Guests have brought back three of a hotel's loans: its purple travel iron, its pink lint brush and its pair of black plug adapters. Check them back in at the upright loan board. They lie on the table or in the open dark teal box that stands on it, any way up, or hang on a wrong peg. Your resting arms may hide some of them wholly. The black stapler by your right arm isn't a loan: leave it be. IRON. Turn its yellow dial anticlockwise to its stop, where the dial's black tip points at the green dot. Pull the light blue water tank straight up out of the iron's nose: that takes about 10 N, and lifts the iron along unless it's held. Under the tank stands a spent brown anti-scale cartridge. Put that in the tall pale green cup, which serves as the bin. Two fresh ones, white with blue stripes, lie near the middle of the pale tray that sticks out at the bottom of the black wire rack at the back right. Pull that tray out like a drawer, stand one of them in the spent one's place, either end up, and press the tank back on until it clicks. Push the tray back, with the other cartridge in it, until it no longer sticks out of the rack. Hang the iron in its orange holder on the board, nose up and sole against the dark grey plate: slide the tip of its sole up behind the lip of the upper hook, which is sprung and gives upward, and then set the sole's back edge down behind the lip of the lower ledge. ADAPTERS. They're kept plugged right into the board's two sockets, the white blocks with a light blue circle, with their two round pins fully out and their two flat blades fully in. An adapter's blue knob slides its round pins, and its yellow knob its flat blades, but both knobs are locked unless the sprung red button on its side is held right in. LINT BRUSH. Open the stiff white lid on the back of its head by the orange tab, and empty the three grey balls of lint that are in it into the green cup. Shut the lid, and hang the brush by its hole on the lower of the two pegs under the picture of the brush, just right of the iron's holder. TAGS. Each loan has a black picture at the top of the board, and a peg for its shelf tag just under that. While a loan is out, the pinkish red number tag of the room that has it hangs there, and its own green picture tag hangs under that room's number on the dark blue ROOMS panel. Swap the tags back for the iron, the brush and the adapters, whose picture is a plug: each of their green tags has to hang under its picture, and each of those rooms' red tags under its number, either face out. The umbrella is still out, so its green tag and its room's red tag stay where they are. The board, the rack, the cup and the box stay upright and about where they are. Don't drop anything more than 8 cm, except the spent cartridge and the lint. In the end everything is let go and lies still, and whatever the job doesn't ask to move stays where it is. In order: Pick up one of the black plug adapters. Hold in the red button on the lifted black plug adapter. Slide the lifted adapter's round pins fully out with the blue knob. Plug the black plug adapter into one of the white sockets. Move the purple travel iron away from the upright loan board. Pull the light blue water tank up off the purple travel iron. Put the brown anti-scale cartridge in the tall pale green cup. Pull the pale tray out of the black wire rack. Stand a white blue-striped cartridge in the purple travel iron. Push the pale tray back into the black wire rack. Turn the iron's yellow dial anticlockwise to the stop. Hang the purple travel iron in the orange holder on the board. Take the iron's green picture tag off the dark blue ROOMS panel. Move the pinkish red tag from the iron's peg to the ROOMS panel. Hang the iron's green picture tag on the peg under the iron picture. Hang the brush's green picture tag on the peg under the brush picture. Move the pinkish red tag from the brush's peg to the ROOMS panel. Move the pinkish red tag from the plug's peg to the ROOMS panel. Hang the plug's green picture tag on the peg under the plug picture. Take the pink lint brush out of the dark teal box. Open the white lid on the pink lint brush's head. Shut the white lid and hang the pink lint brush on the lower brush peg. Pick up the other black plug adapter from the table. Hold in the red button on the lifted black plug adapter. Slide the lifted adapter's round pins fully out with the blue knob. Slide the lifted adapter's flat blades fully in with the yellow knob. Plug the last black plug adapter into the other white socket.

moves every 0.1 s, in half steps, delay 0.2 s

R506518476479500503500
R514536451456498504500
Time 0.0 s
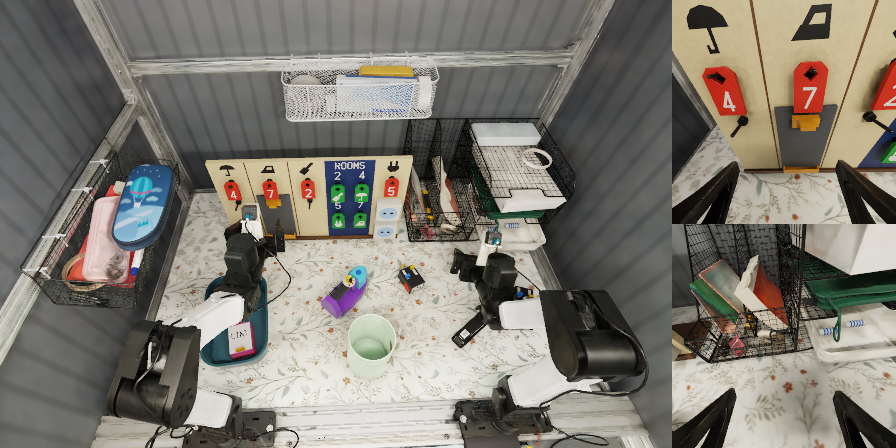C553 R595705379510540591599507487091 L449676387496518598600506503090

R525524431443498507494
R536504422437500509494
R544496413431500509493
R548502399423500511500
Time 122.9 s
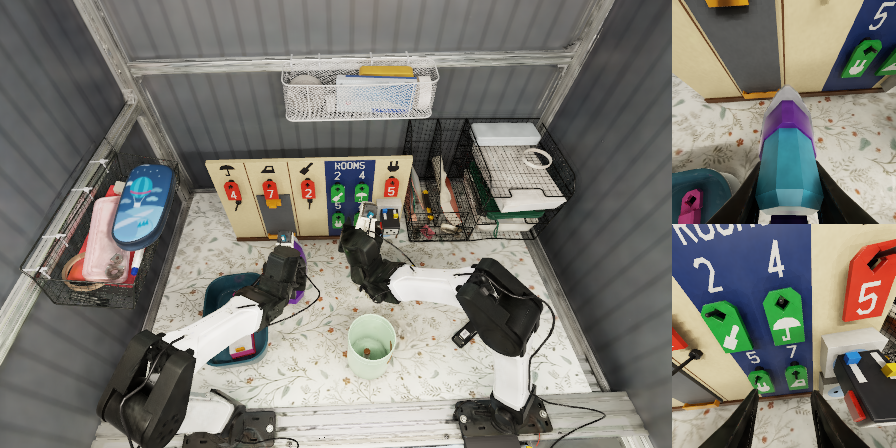C553 R514685392500521598599514497049 L464697370501555583600503497042

R502558527508494485500 L479420599562500492490
R504562526505494485500 L504432585547502494490
R505566522503494485500 L513436562539504496490
R507566518500496487500 L515436548531504497490
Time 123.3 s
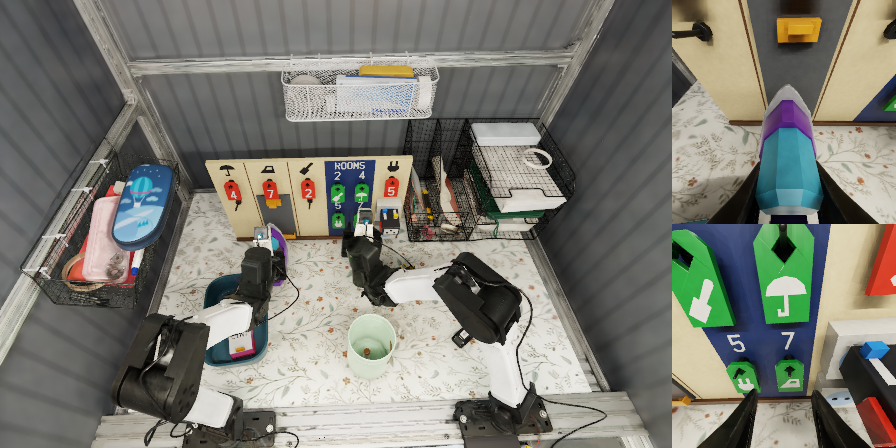C553 R515694396499518598600505500049 L454697380497541591600502502042

R505546512499498490500 L511436538529502497490
R502528506 L509438535527502498490
R501516504 L509438535527502498490
R500514503 L509438535527502498490
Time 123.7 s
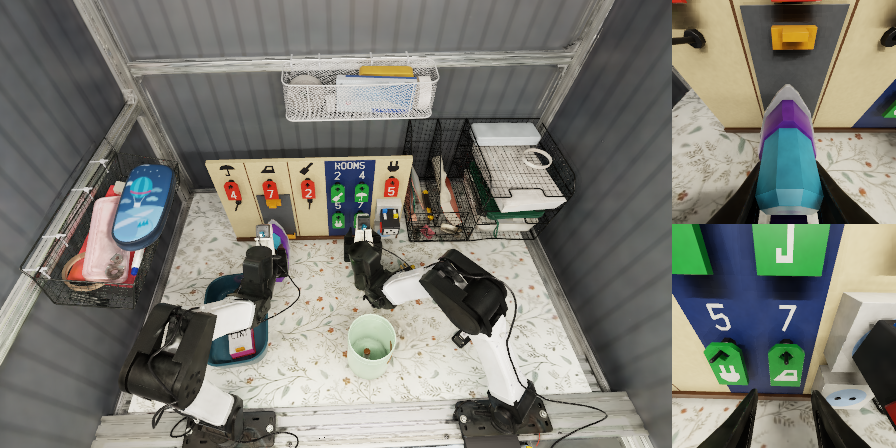C553 R516701398499518598600499501049 L455697382498539592600502502042

R500516503 L509438535527502498490
R503518503 L509438535527502498490
R501516502 L507438533526502496490
R501512502 L506438529526500496490
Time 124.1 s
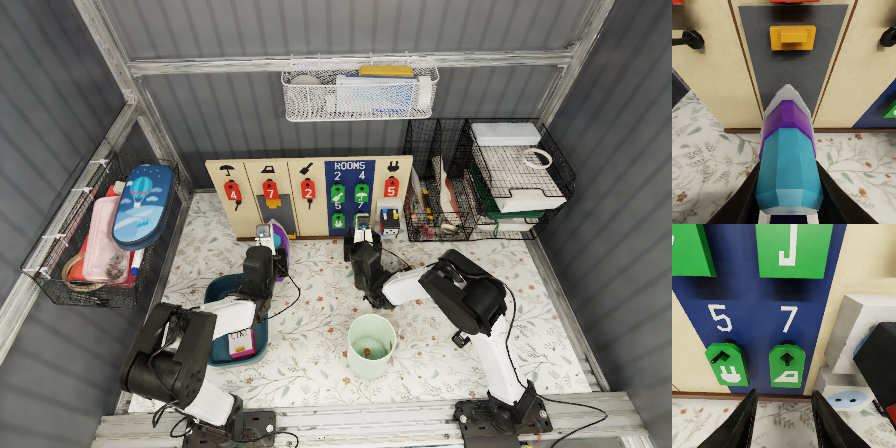C553 R516701398498518598600499502049 L455697383498539592600502501042

R501504502 L504440523525500495490
L504440520525498495490
L503442519523498493490
L501448517522498495490
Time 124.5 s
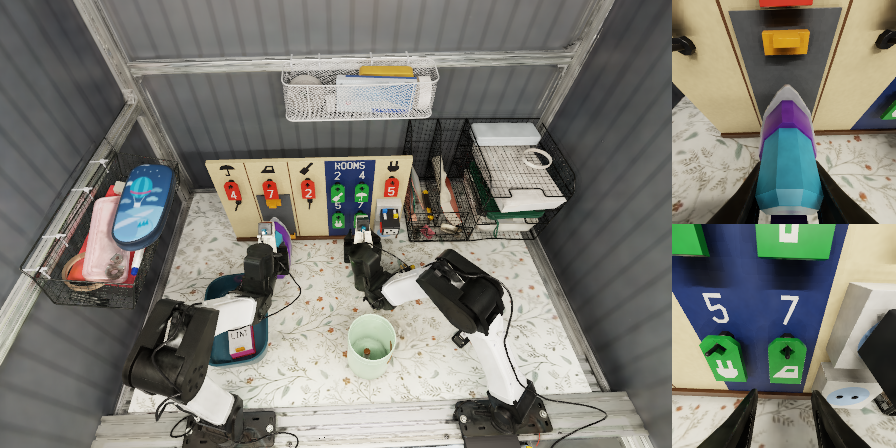C553 R517702398499518598600499502049 L456696384500537593600503499042

L501460510517498496490
L500472506512498495490
L498484501506498498490
L497492500
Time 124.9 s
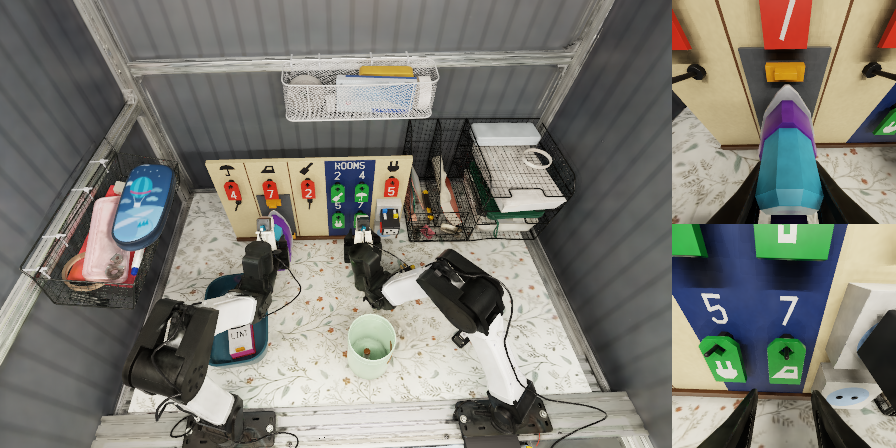C553 R517702398499518598600499502049 L457691386500530595600501500042

L499496498
hold
hold
hold
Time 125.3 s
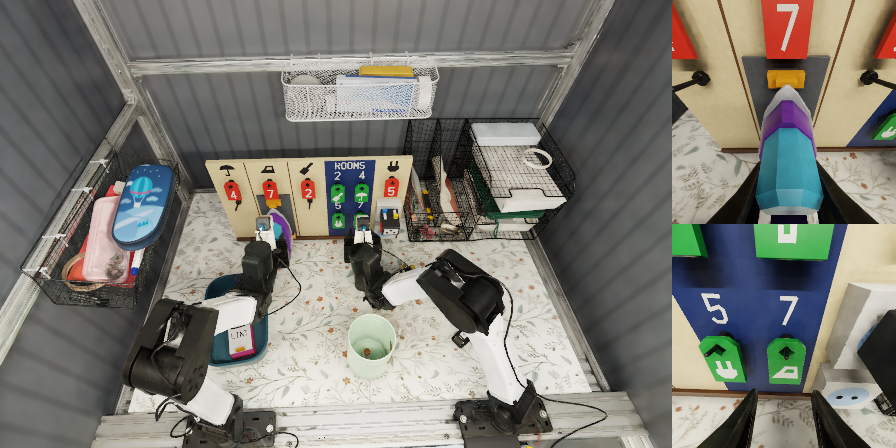C553 R517702398499518598600499502049 L456690387500529596600501500042

hold
hold
hold
hold
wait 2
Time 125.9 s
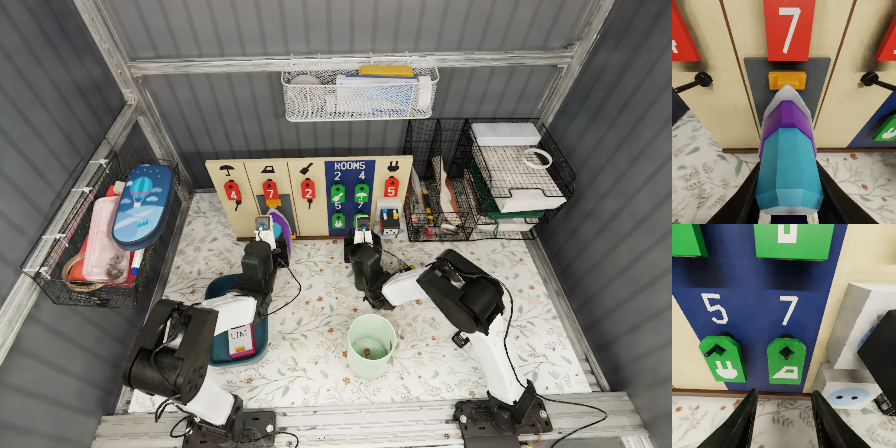C553 R517702398499518598600499502049 L456690387499528596600501501042

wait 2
L500512500
L500520503494500502490
L500530506491498502490
L501538507487498503490
L501546510487498503490
L501554510485500504490
L501552507485500504490
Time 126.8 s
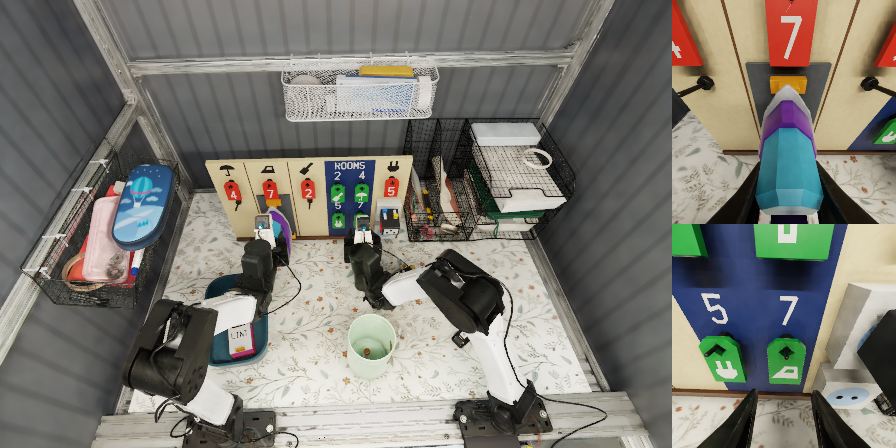C553 R517702398499518598600499502049 L456689387498528596600500501042

L504552505485502504490
L505548503485502504490
L504548502485502504490
L504548502485502504490
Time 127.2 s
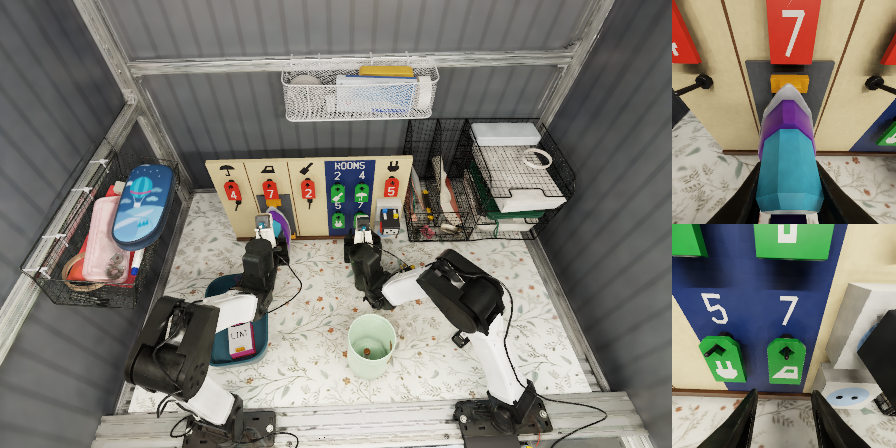C553 R517702398499518598600499502049 L456690388498528596600500502042

L503548503485502504490
L504548502485502504490
L504548502485502504490
L504548502485502504490
L503548503485502504490
L503548503485502504490
L504548502485502504490
L504548502485502504490
L500500500500500500490
hold
hold
hold
L503510500496500501490
L503520500494502502490
L503528500491502502490
L503538500487502503490
L506544500485502504490
L504550502485502504490
L504550502485502504490
L503550503485502504490
L504548502485502504490
L504548502485502504490
L504550502485502504490
L504550502485502504490
L503550503485502504490
L504548502485502504490
L504548502485502504490
L504550502485502504490
L503548503485502504490
L503548503485502504490
L504550502485502504490
L500500500500500500490
hold
hold
hold
L502510499496500501490
L503518500494500502490
L503528500491502502490
L501538502487500503490
L501544502485502504490
L504550502485502504490
L501550502485502504490
L504550502485502504490
L504548502485502504490
L504550502485502504490
L504550502485502504490
L504550502485502504490
L504550502485502504490
L503548500485502504490
L503550500485502504490
L504550502485502504490
L504550502485502504490
L503550500485502504490
L503548500485502504490
L500500500500500500490
hold
hold
hold
L500510500496500501490
L500518500494500502490
L500528500491500502490
L501538502487502503490
L501544502485502504490
L504548502485502504490
L504548502485502504490
L504548502485502504490
L504548502485502504490
L504548502485502504490
L503548503485502504490
L501548502485502504490
L504548502485502504490
L504548502485502504490
L504548502485502504490
L504548502485502504490
L504548502485502504490
L504548502485502504490
L501548502485502504490
L500500500500500500490
hold
hold
hold
L500510500496500501490
L500518500494500502490
L501528502491502502490
L503538500487502503490
L503544500485502504490
L504548502485502504490
L504548502485502504490
L504548502485502504490
L504548502485502504490
L503548503485502504490
L501548502485502504490
L504548502485502504490
L504548502485502504490
L504548502485502504490
L504548502485502504490
L504548502485502504490
L504548502485502504490
L501548502485502504490
L501548502485502504490
L500500500500500500490
hold
hold
hold
L500510500496500501490
L500520500494500502490
L500528500490502503490
L503538500487502503490
L503544500485502504490
L504550502484502506490
L504550502484502506490
L504548502485502504490
L503548500485502504490
L503548500485502504490
L503548500485502504490
L503548500485502504490
L503548500485502504490
L503548500485502504490
L504548502485502504490
L504548502485502504490
L503548500485502504490
L503548500485502504490
L503548500485502504490
L500500500500500500490
hold
hold
hold
L500510500496500501490
L502518499494502502490
L503528500491502502490
L503538500487502503490
L504544502485502504490
L504548502484502506490
L504548502485502504490
L504548502485502504490
L504548502485502504490
L504548502485502504490
L501548502485502504490
L501548502485502504490
L504548502485502504490
L504548502485502504490
L504548502485502504490
L503548500485502504490
L504548502485502504490
L504548502485502504490
L504548502485502504490
L500500500500500500490
hold
hold
hold
L500510500496500501490
L502520499494500502490
L503528500490502503490
L501538502487502503490
L501544502485502504490
L504550502484502506490
L504548502484502506490
L504548502484502506490
L503548500485502504490
L501548502485502504490
L501548502485502504490
L504548502485502504490
L504548502485502504490
L504548502485502504490
L504548502485502504490
L503548500485502504490
L503548500485502504490
L503548500484502506490
L504548502485502504490
L500500500500500500490
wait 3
L502506493496502501490
L503510485493502501490
L503516479487502500490
L502520475486502499490
L502530477483502499490
L504540483482504500490
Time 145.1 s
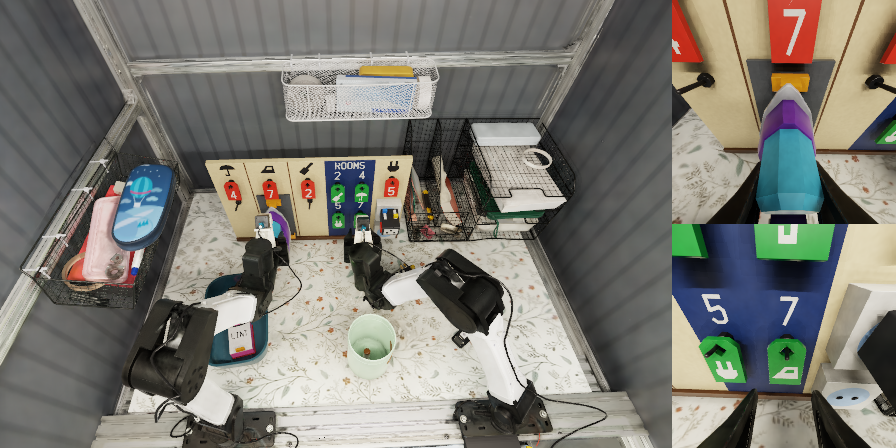C553 R517702398499518598600499502050 L456689387497530595600500503042

L505544496483504501490
L505540506486504502490
L504536515490504501490
L506536519490502501490
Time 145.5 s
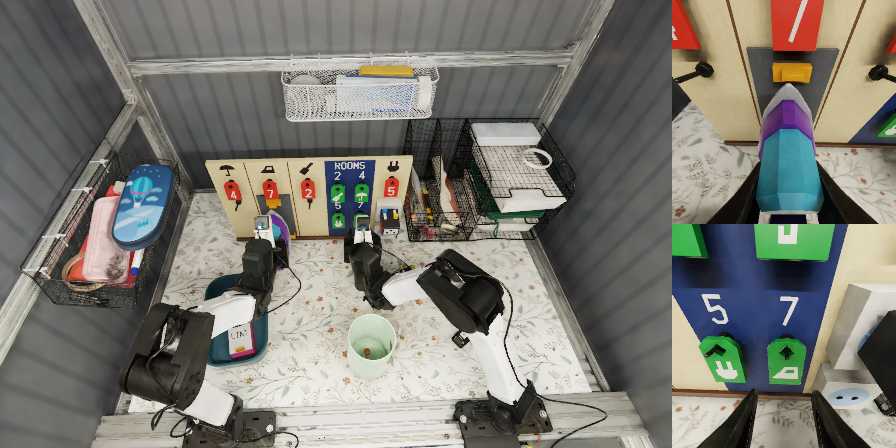C553 R517702398499518598600499502050 L456692386498535594600500502042

L503536513490502501490
L501530507493502501490
L500526503493502501490
L500524500493502501490
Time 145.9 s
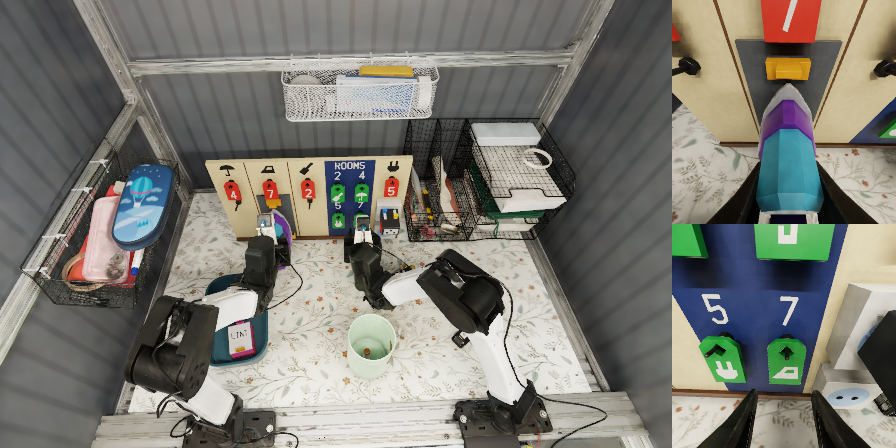C553 R517702398499518598600499502050 L456693388498536593600500502042

L500524500493502501490
L501524502493502501490
L500524500493502501490
L500518500
L499510498
hold
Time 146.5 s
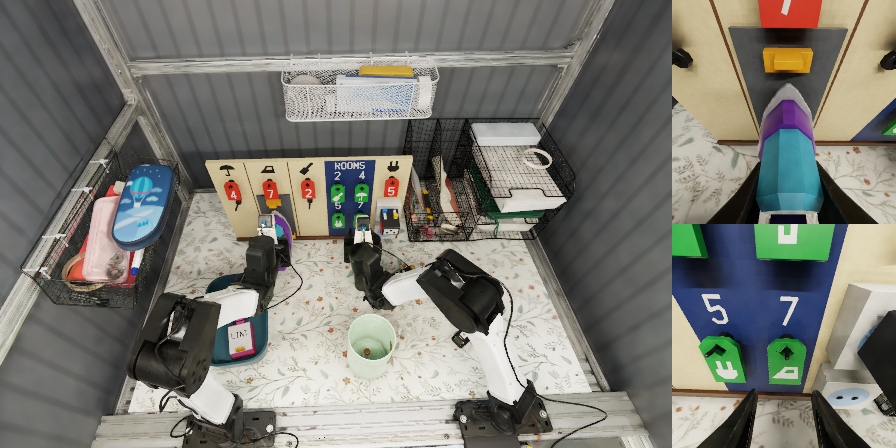C553 R517702398499518598600499502050 L456696388499538592600500501042

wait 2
L500502506
L499504511
L500502518
L500500521
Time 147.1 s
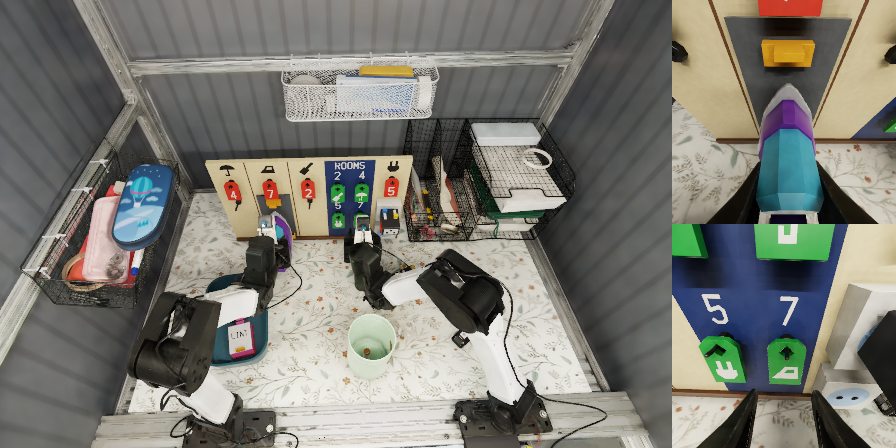C553 R517702398499518598600499502050 L456696389499539592600500501042

L500496521
L498496520
L500498513
L500500506
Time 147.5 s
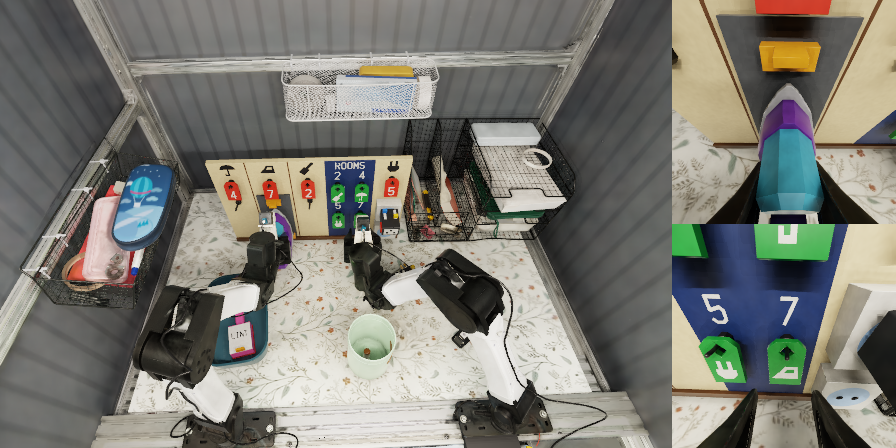C553 R517702398499518598600499502050 L456696392499539592600499501042

hold
hold
hold
hold
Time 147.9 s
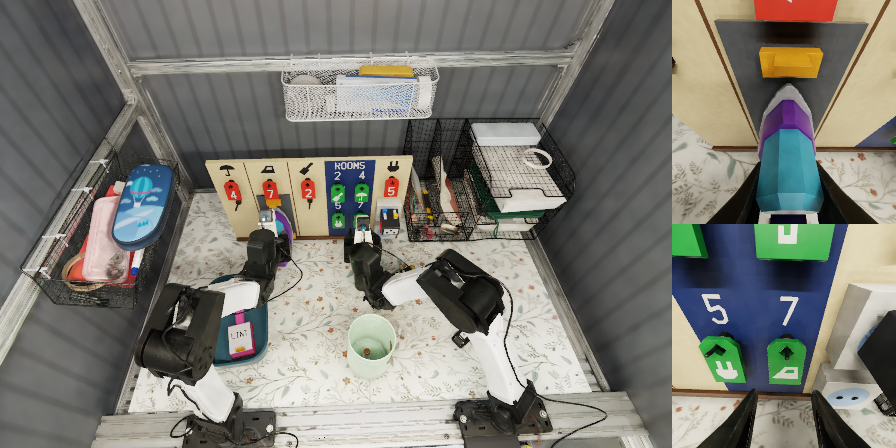C553 R517702398499518598600499502050 L456696393499539592600499501042

hold
L500494500
L501488502503500500490
L500478503506500500490
L501468504508500501490
L501458504510500499490
L500450506510500499490
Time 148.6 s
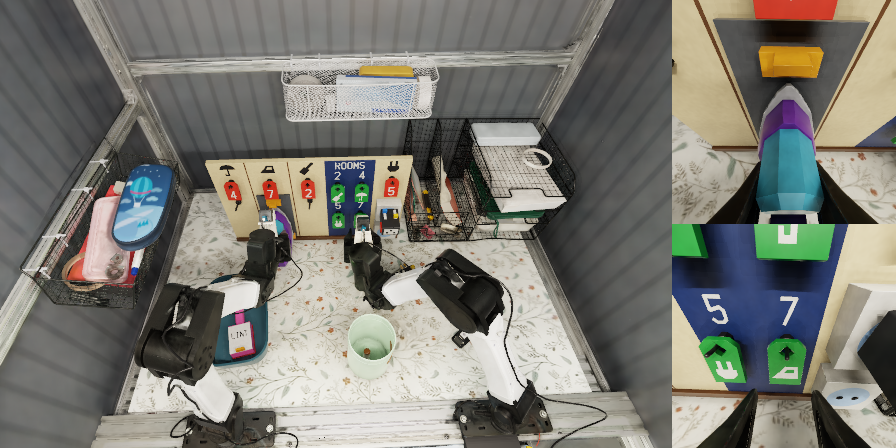C553 R517702398499518598600499502050 L456696393499539592600500501042

L501446504512500498490
L501442504513500500490
L500438506514500498490
L501434507516500497490
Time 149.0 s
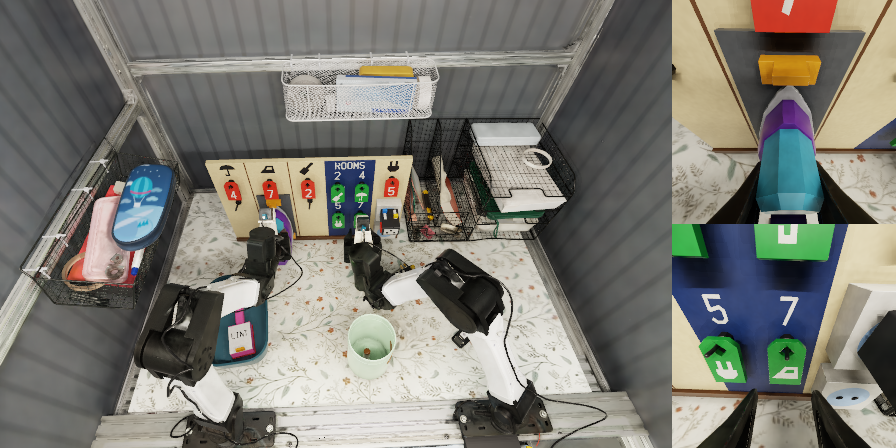C553 R517702398499518598600499502050 L456695393499539592600500501042

L501428507517500499490
L501424510519500497490
L501420510520500496490
L502416512523500496490
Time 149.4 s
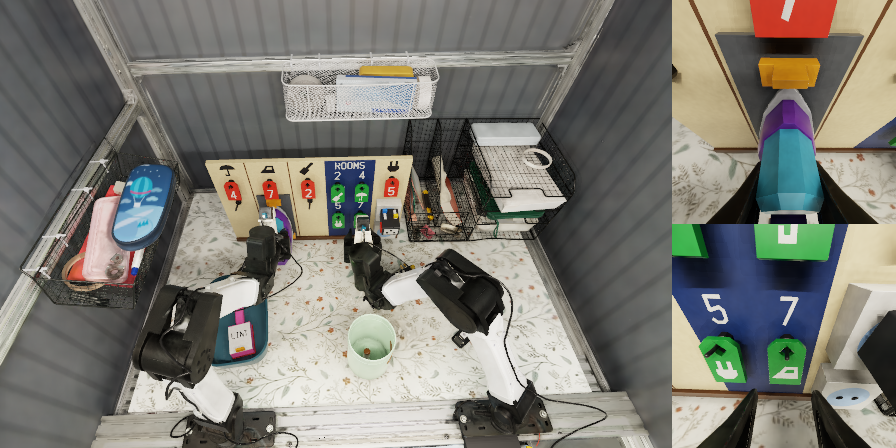C553 R517702398499518598600499502050 L456694393499540591600500501042

L502418512523500496490
L502420512523500496490
L502422512523500496490
L502424512523500496490
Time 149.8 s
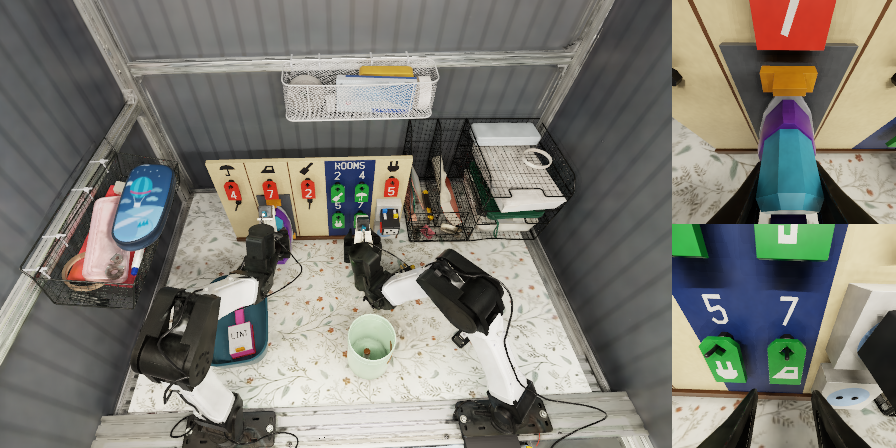C553 R517702398499518598600499502050 L456693393499540592600500501042

L502424512523500496490
L502430512520500496490
L501448510517500496490
L501454510516500497490
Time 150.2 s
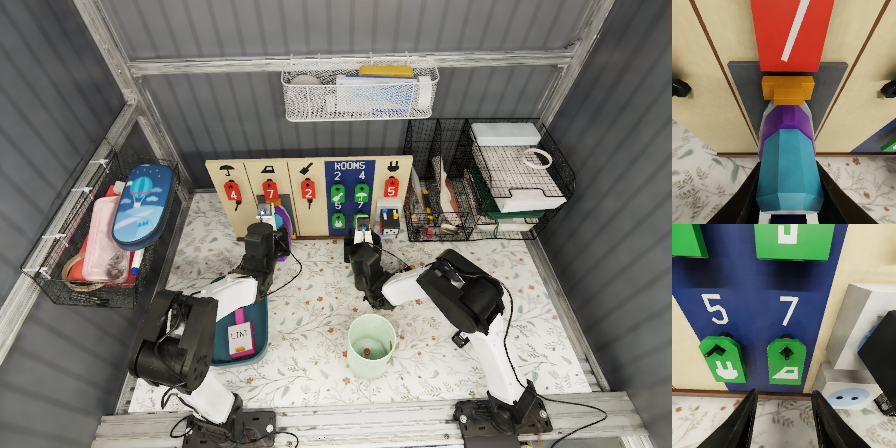C553 R517702398499518598600499502050 L456689394499538593600500501042

L501454510516500497490
L501456510516498497490
L502458509515498496490
L501466507513498497490
L501472507512498498490
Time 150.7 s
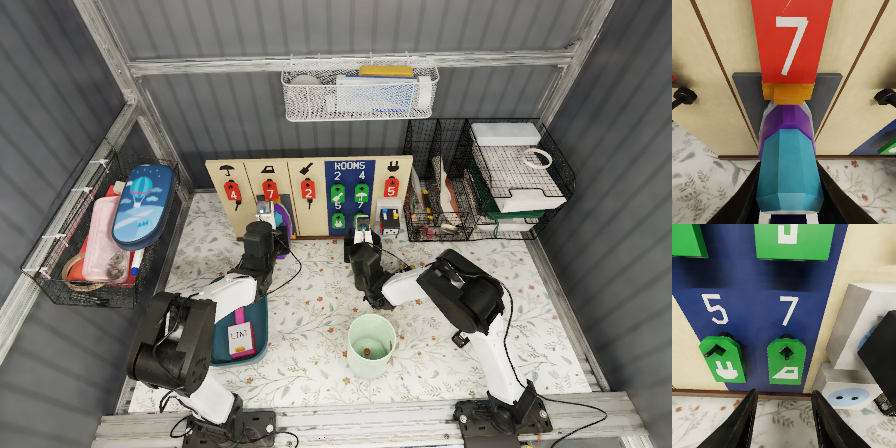C553 R517702398499518598600499502050 L456687394500536593600500501042

L501472507512498498490
L501472507512498498490
L501472507512498498490
L499472508512498498490
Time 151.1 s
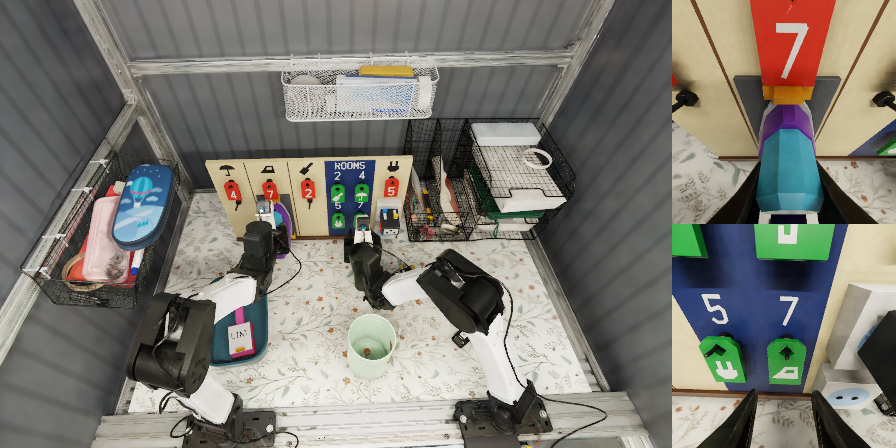C553 R517702398499518598600499502050 L456687394500536593600500501042

L499472508512498498490
L496472508512498498490
L499472508512498498490
L499472508512498498490
L499474508512498498490
L496474508513498497490
L499462514523498496490
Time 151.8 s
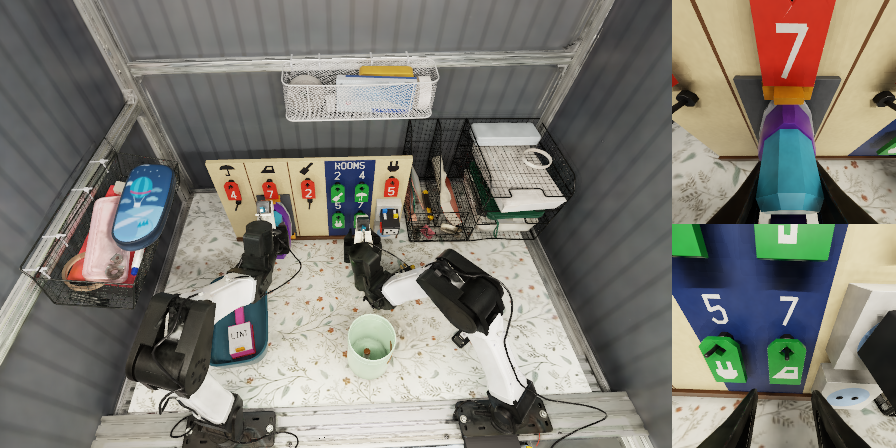C553 R517702398499518598600499502050 L456687394499537593600500501042

L500450518536500496490
L501456520541500496490
L501464520549500495490
L501478520543500495490
L500492516533500496490
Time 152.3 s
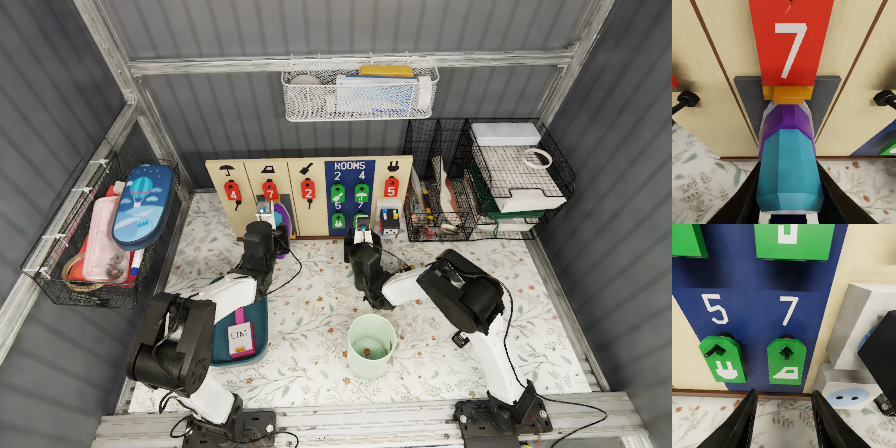C553 R517702398499518598600499502050 L456688394499534594600501501042

L501496510525500495490
L501504507519502497490
L501502507516502497490
L501500507516502497490
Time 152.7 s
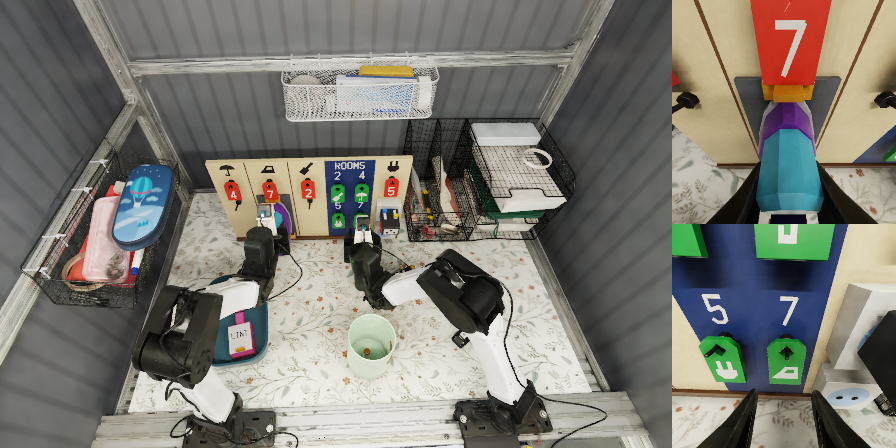C553 R517702398499518598600499502050 L456688395499529596600501501042

L501502507516502497490
L501502507516502497490
L501500507516502497490
L501500507516502497490
L501500507516502497490
L501502507516502497490
L501502507516502497490
L501500507516502497490
L501502507516502497490
L501502507516502497490
L501500507516502497490
L501502507516502497490
L501502507516502497490
L501504507517502496490
L501508507520502496490
L501518504517502496490
L501526504516502497490
L501526504513502497490
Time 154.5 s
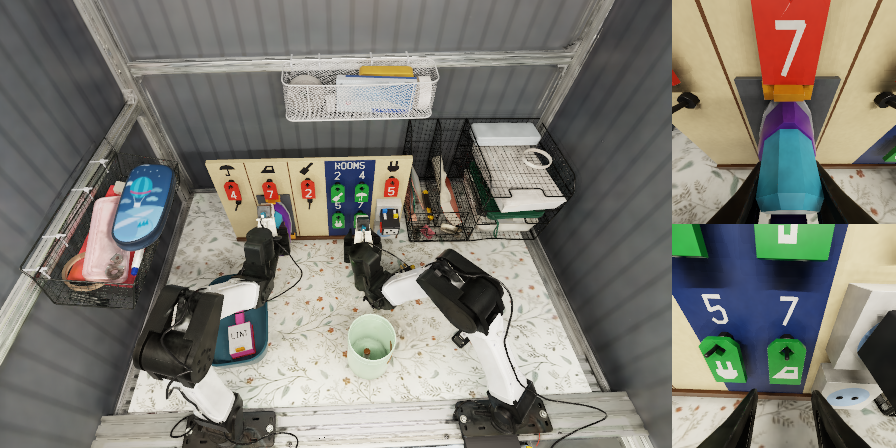C553 R517702398499518598600499502050 L456688395499527596600501501042

L501524504510502497490
L501524504509502498490
L501526504507502496490
L500524503507502496490
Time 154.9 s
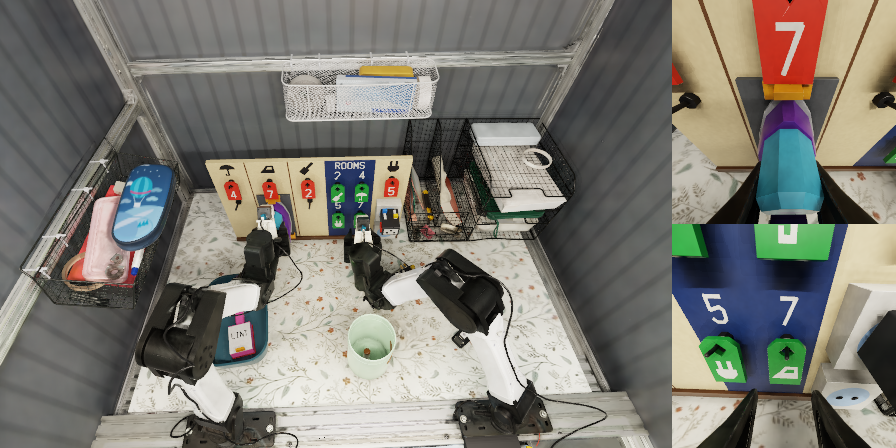C553 R517702398499518598600499502050 L456688395499525597600501501042

L501524504507502496490
L501526504507502496490
L501524504507502496490
L501524504507502496490
L501524504507502496490
L501524504507502496490
L500524503507502496490
L501524504507502496490
L501524504507502496519
L501524504507502496519
L501526504507502496517
L500612484473504505500
L502686477444506511500
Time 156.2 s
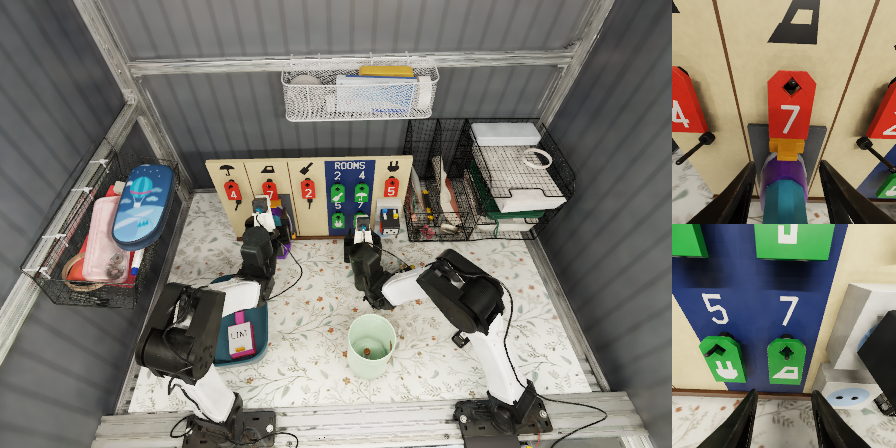C553 R517702398499518598600499502050 L456667399498496600600494502059

L504702480436506515500
L506682482441504514500
L505640485451504510500
L504596473461504507500
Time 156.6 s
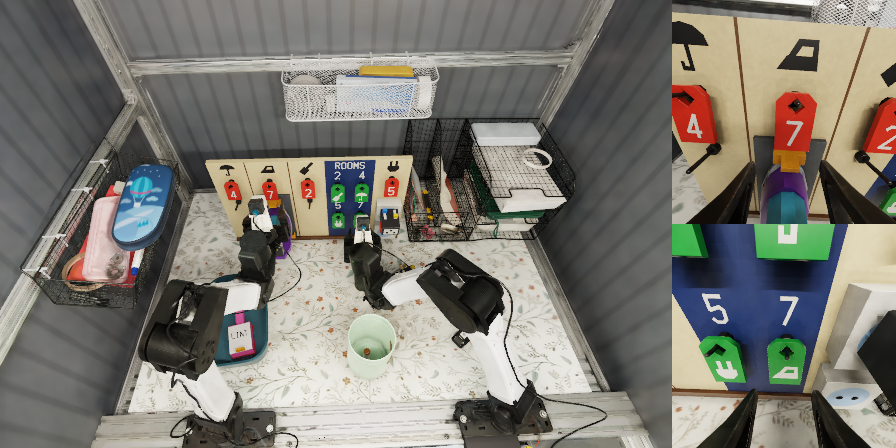C553 R517702398499518598600499502050 L455678397498503600600496503059

L503564461470502507500
L502544435475500505500
L501520415480500504500
L504502421487500503500
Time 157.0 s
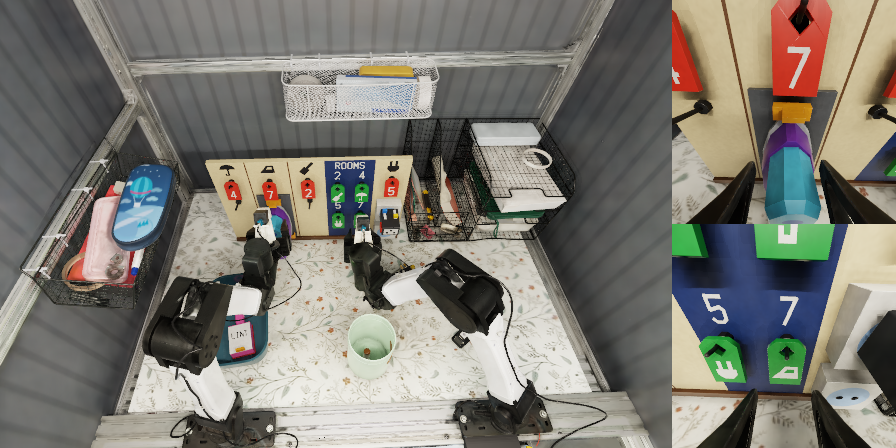C553 R517702398499518598600499502050 L455688393498515599600498502059

L505502435488500502500
L504518462487498503500
L502532477483498504500
L500536487481498506500
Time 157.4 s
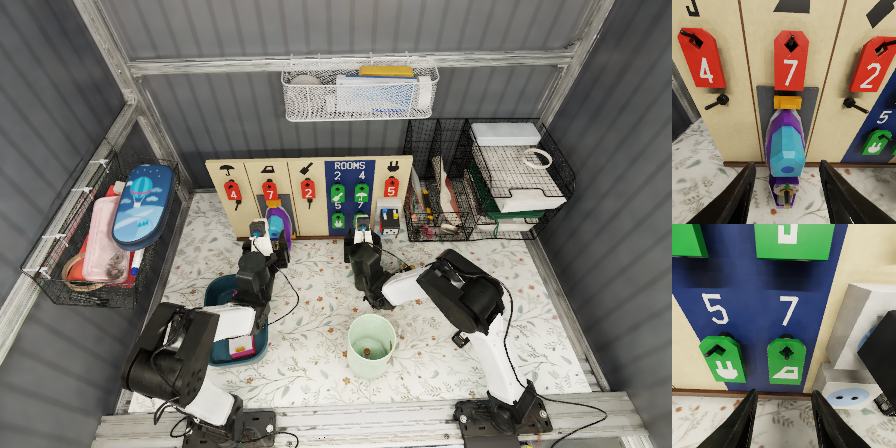C553 R517702398499518598600499502050 L456683383500512599600497500059

L498534488483498504500
L498532488484498506500
L498530488484498506500
L499528490485498504500
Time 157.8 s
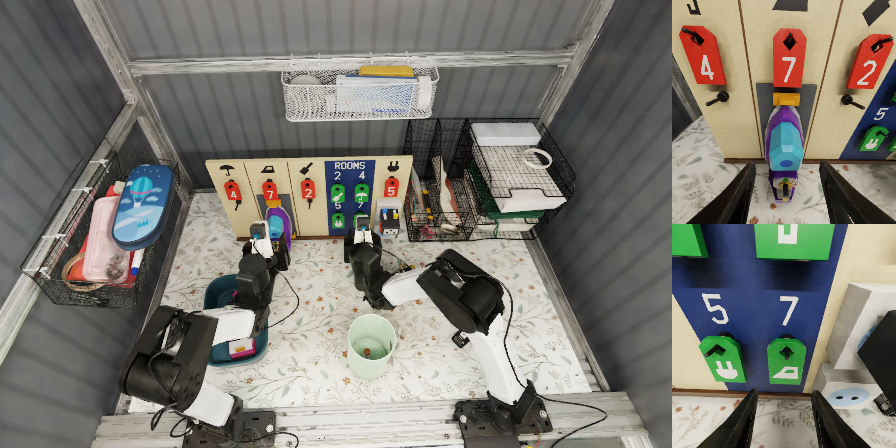C553 R517702398499518598600499502050 L456684382500513599600497500059

L499524493488498505500
L499522496490500503500
L499516496491500502500
L499510498
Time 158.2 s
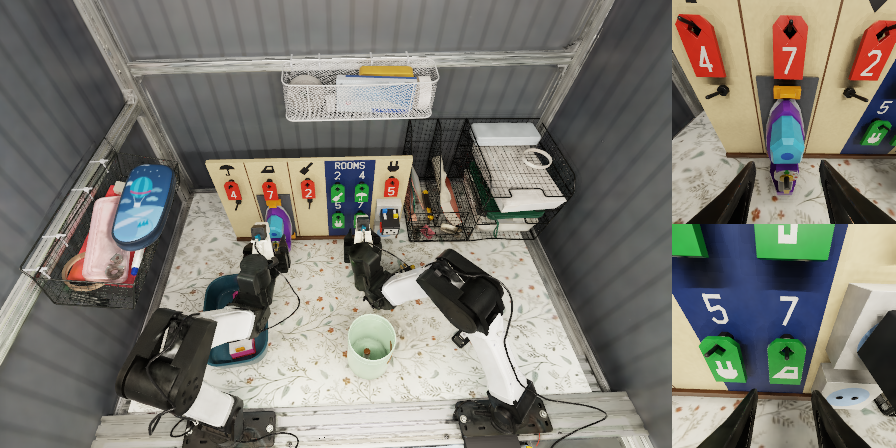C553 R517702398499518598600499502050 L456686381499518598600499501059

hold
hold
L501496502
L501494502
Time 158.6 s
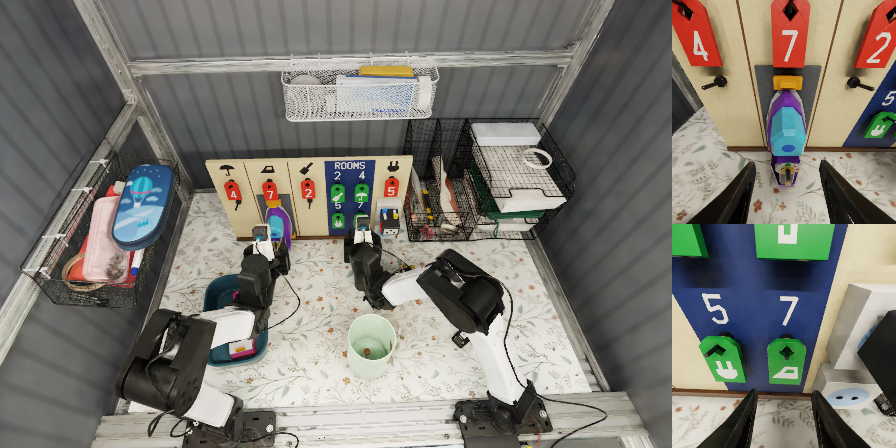C553 R517702398499518598600499502050 L456688381499521598600500501059

L501494502
L500496503
L501496502
L501494502
L501496502
L501496502
L501496504497500503500
L501494507493502504500
L501462520491502505500
L503430531493502504500
L505400543497502503495
L505396549500502503495
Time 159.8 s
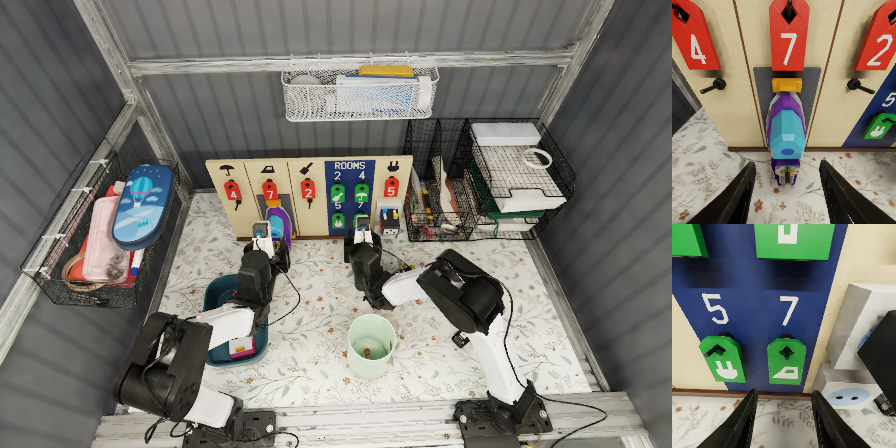C553 R517702398499518598600499502050 L456682383499522598600500501059

L500436555498502504500
L498474559497502503500
L495514556493500504500
L499536551490500506500
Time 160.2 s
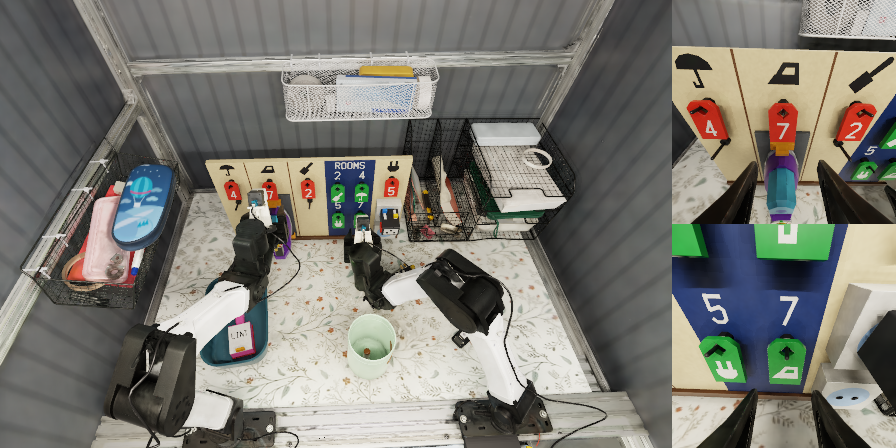C553 R517702398499518598600499502050 L457663392499515599600498501055

L499530533491502505500
L498516520495502504500
L498506513
L499506511
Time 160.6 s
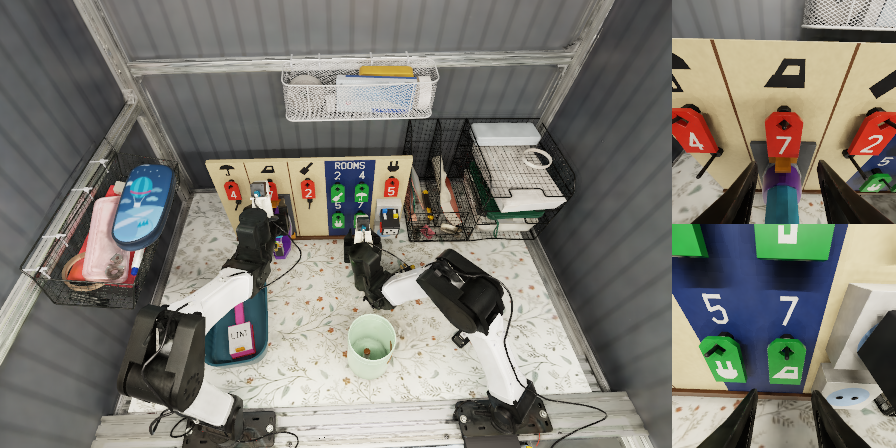C553 R517702398499518598600499502050 L457667397499519598600499501055

L499506511
L499506511
L498508510
L498508504
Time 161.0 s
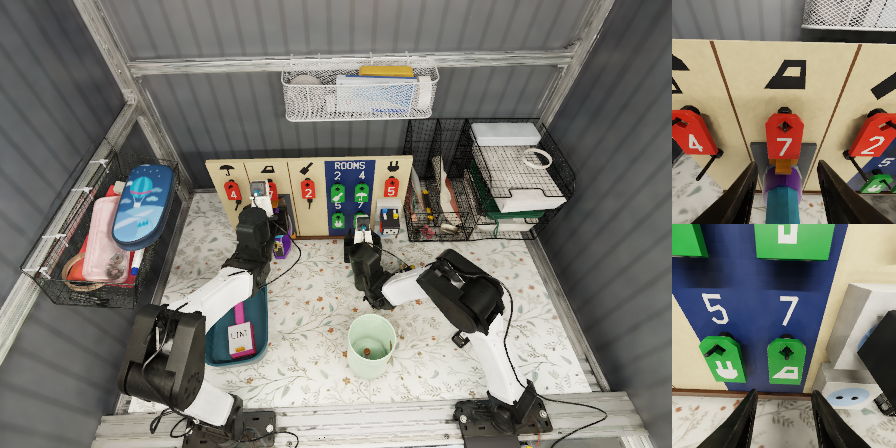C553 R517702398499518598600499502050 L457667398499518598600499501055

L498506501
hold
hold
hold
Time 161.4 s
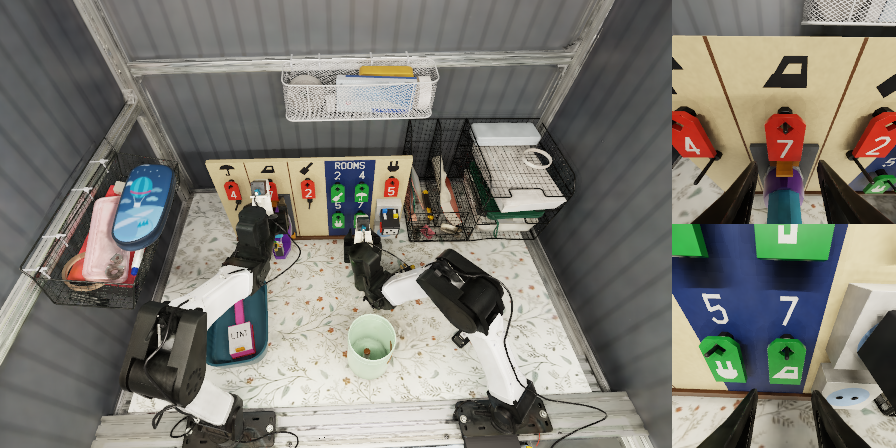C553 R517702398499518598600499502050 L457668398499519598600500501055

R500504513
R499508524 L500500500
R498508538498502501500 L500496500
R498510547 L501494502501500502500
R496510538 L499496508504500502500
R498512528498500501500 L498498513507500505500
